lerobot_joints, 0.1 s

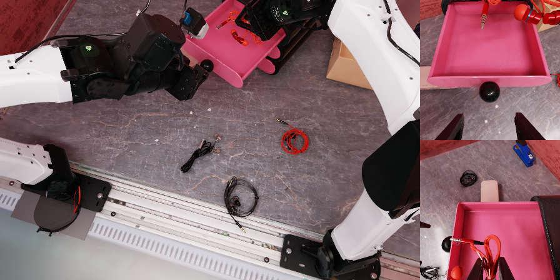R joints 30 104 102 -48 -26 -26, 376 -4 243, 29 66 -70, 91 -41 -1, 13. L joints -48 71 53 -25 -17 -16, 273 71 186, 69 -32 -65, -43 -90 0, 51. Camera -89 -65 704, 39 11 -92, 27 -96 0
{"right_j1.pos": 29.9, "right_j2.pos": 104.1, "right_j3.pos": 101.8, "right_j4.pos": -47.6, "right_j5.pos": -25.8, "right_j6.pos": -25.8, "right_grip.pos": 15, "left_j1.pos": -48.2, "left_j2.pos": 71.1, "left_j3.pos": 53.4, "left_j4.pos": -25.3, "left_j5.pos": -17.3, "left_j6.pos": -15.9, "left_grip.pos": 57}

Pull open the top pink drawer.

{"right_j1.pos": 32.0, "right_j2.pos": 108.9, "right_j3.pos": 107.2, "right_j4.pos": -48.8, "right_j5.pos": -24.2, "right_j6.pos": -24.8, "right_grip.pos": 0, "left_j1.pos": -48.2, "left_j2.pos": 71.5, "left_j3.pos": 54.5, "left_j4.pos": -26.7, "left_j5.pos": -17.7, "left_j6.pos": -16.5, "left_grip.pos": 58}
